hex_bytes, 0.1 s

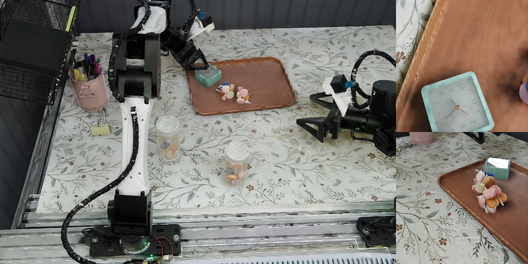R 275 742 691, -85 21 48, 49 1 87, 90. L 1 764 917, 64 73 23, 41 -7 -91, 82. Camera 861, 0 77 64, 100 0 0

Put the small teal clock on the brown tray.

8008008008008008000767B981184C7D97D67DC1BE
